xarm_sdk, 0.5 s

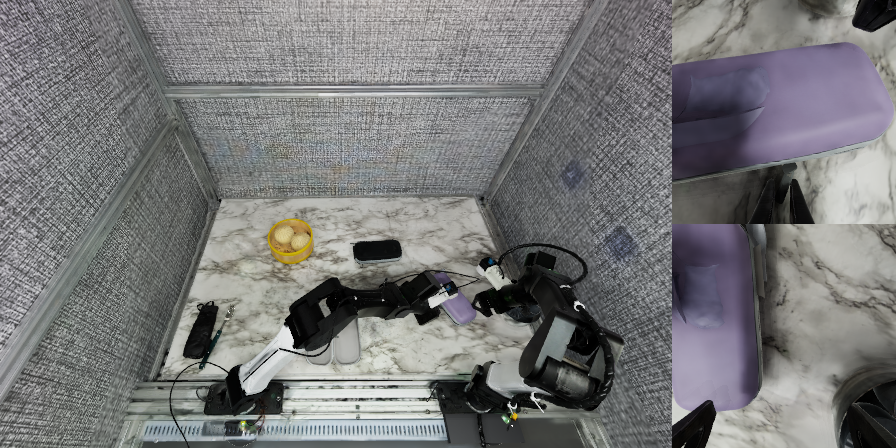R 245 -394 82, 30 17 -94, 37 -93 -5, 91. L 247 -247 27, 19 -68 -71, -96 -27 0, 11. Camera -125 60 905, 63 0 -77, 0 -100 -1
right.set_servo_cartesian([245.2, -393.5, 82.0, -177.0, -19.6, 20.7])
right.set_gripper_position(838)
left.set_servo_cartesian([246.8, -246.9, 26.8, 179.9, -45.1, -74.3])
left.set_gripper_position(97)

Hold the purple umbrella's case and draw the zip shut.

right.set_servo_cartesian([209.8, -344.1, 78.2, -178.9, -34.7, 25.4])
right.set_gripper_position(850)
left.set_gripper_position(86)
